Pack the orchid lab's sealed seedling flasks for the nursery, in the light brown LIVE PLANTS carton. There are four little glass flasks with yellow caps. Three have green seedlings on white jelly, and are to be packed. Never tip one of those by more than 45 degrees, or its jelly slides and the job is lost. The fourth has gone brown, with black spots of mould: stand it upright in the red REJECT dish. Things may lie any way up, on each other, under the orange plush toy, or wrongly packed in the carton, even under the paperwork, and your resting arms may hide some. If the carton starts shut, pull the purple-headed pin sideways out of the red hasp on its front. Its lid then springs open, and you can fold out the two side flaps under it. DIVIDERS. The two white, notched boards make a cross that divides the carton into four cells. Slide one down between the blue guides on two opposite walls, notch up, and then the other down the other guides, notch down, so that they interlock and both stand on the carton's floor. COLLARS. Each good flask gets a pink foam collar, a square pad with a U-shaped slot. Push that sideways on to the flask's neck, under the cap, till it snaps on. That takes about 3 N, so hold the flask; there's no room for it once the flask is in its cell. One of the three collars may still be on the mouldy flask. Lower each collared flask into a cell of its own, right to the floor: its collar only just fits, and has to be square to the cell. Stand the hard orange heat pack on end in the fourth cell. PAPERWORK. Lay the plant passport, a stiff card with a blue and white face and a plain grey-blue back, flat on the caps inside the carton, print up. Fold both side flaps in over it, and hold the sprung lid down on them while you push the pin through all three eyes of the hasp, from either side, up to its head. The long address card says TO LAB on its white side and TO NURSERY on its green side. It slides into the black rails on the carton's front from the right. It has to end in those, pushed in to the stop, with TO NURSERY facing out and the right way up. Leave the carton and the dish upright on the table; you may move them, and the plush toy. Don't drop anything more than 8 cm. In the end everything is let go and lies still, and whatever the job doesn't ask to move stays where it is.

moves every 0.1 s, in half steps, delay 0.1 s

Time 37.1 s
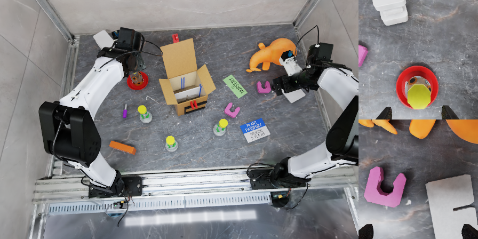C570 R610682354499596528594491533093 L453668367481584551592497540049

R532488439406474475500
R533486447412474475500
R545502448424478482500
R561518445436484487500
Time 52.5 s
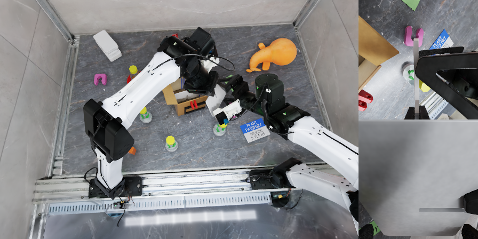C570 R540661334440552560460415534093 L529654327551585492578449464003

hold
R518494484498500499500
R538488466493500498500
R544470458498500499500 L497494505496502499498
R545456460504500501500 L490488509494502502498
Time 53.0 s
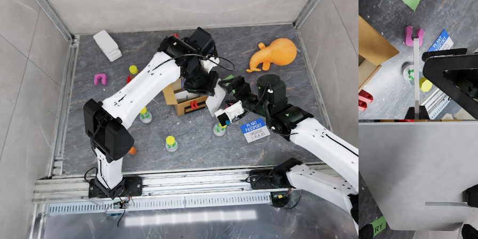C570 R545657331440552561461415535093 L529652327552585492578449464003

R527472471 L488470518494502502498
R513492482 L486470523490502503498
R491502496484498501460 L461472532493498506498
R473498506471498502460 L438470530496494507498
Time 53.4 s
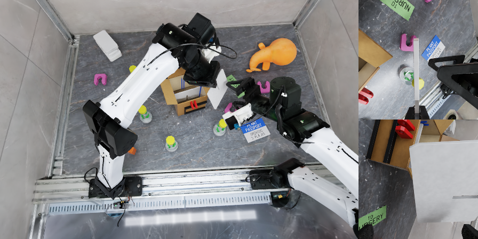C570 R547657328441555559460416538065 L528641332555584496577448462003

R450488521451502504460 L393478520496486509498
R433478527439504505465 L365482516497482511498
R423480530430506503475 L339480504499476513498
R424492526425508500491 L331464498507474510498
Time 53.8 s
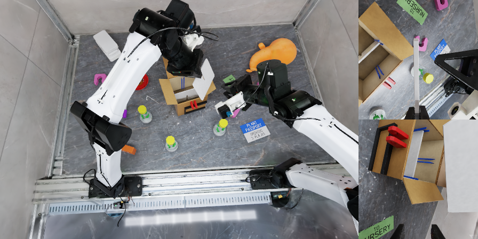C570 R538654336442567546461427557021 L511637336552585501582450471003

R428508516424510497500 L331464482510474512498
R431518507425512492500 L332472473510472512498
R433530498426514490500 L337488459508470512498
R436536495428514487500 L338498450506470515498
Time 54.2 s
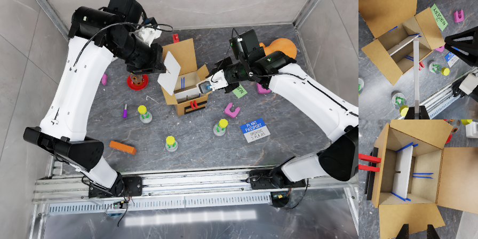C570 R525655343446581524463451579021 L483628332548586517587454484003

R441542490432514486500 L360512453508470514498
R446544486435514485500 L381522461512472513498
R455544480444514485500 L444562487511482509498
R460542476448512486500 L495590518512488505498
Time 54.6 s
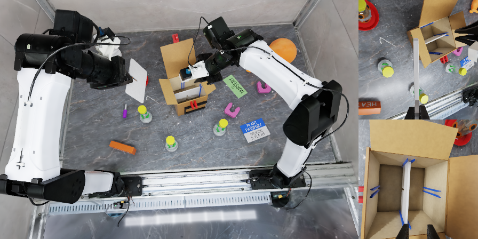C570 R513663347454589502467480592021 L463631323540587529591459497003

R468540474457510487500 L530614531507494502498
R473538477464506490500 L541620536504496501498
R482542480473504493500 L537606527506496500498
R487544485482502497500 L530592518506496500498
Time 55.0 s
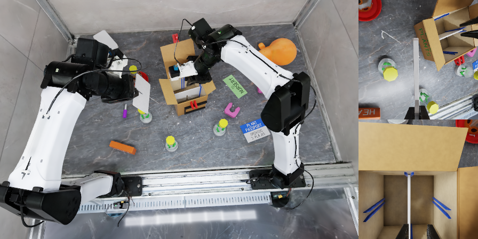C570 R509669347458591492469494595021 L469650322539588526592460498003

R494536485487500499500 L520566513506496500498
R496528485490500501500 L513550511504496499498
R496520487492498500500 L508530512
R494514487492498502500 L503520510
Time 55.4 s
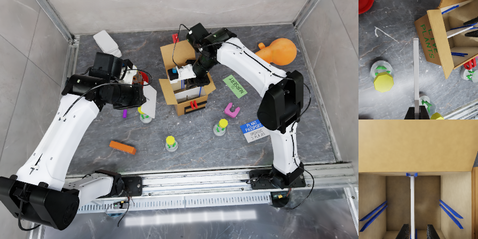C570 R509672346459591491470496595021 L471656323539588527591459499003

R494510487492498502500 L502514506
R494510487492498502500 L499514504
R496508487492498500500 L498516501
R496508487492498500500 L498518501
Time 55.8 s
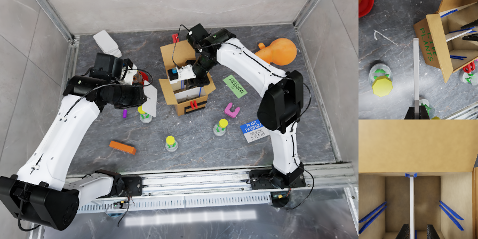C570 R509672346459591491470496595021 L472656324540587528591459498003

R497508488492498500500 L500516500
R497508490 L500508500
R498504492
R501498496
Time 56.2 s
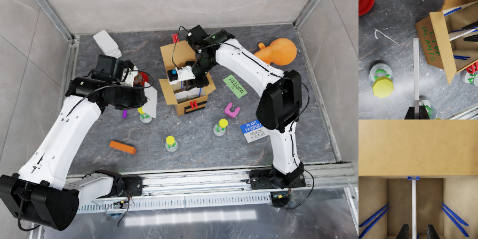C570 R508674345458590488469499595021 L472658324539588528592460499003

R501496498
hold
hold
R499498502
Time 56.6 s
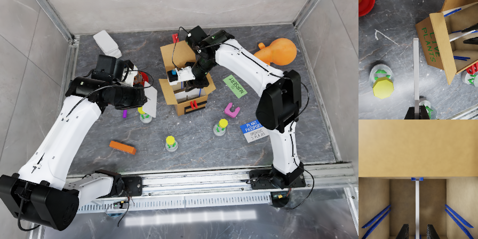C570 R508674345459590487469500595021 L472658324539588528592460499003

R499498504
R499496504
R499496504
hold
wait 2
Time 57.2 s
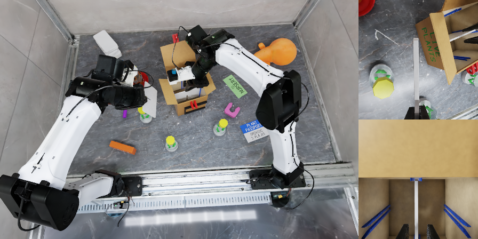C570 R508673345458590487469499595021 L472658324539588528592460499003

hold
R502510499
R502520499
R504534499
R503546497
R502540499
R501530502
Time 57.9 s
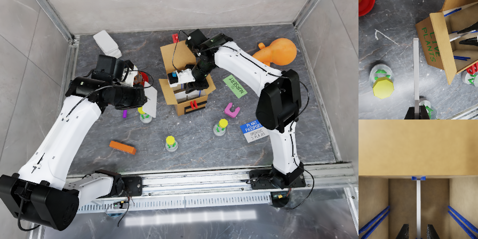C570 R508679344459590486469500595021 L472658324539588528592460499003

R499518504
R501514502
R501508502
R502508499
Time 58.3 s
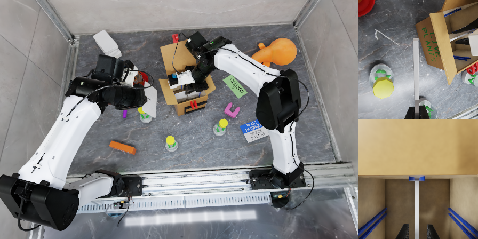C570 R508680345458590487469499595021 L472658324539588528592460499003

R503508497
R503506497
hold
hold
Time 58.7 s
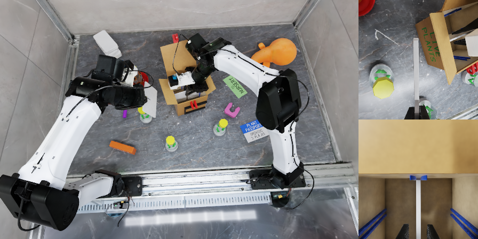C570 R508681345458590487469500595021 L472658324539588528592460499003

hold
hold
hold
R500496500
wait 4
R500496500500500500480
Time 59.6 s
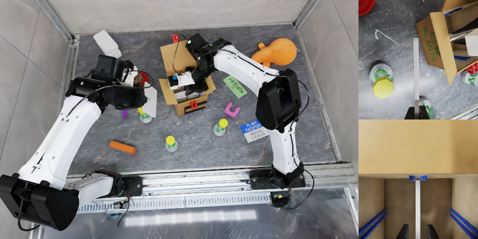C570 R508681345458590487469500595021 L472658324539588528592460499003

R500496500500500500480
R500496500500500500494
hold
hold
